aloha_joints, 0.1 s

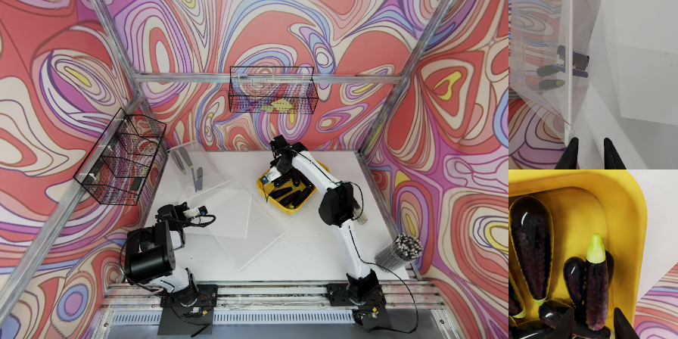R joints 29 140 138 -69 3 -98, 484 -50 111, 31 11 -94, 76 57 32, 37. L joints 19 87 16 42 16 85, 345 378 54, 88 2 -47, -45 -26 -85, 21. Camera -137 73 892, 64 -1 -77, -1 -100 0
[0.330, 1.524, 0.288, 0.730, 0.277, 1.479, 0.24, 0.505, 2.439, 2.403, -1.200, 0.059, -1.714, 0.41]

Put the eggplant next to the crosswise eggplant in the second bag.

[0.330, 1.524, 0.288, 0.730, 0.277, 1.479, 0.24, 0.503, 2.445, 2.416, -1.212, -0.007, -1.712, 0.41]
